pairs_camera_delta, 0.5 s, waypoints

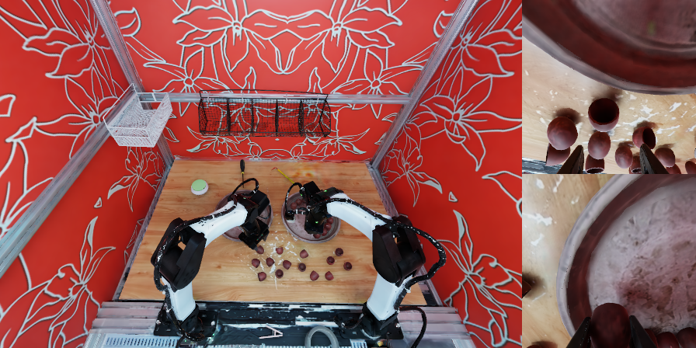R 204 226 875, -4 61 79, 22 -77 60, 29. L -7 272 826, 26 72 64, 68 -61 41, 47. Camera 861, 1 -66 -75

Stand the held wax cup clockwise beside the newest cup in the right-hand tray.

R: position x=+2 y=+18 z=+20 rotation rx=-3.4 ry=+1.7 rz=-1.3 grip=-6 | L: position x=-1 y=+22 z=+23 rotation rx=-4.2 ry=-2.4 rz=+2.0 grip=-1
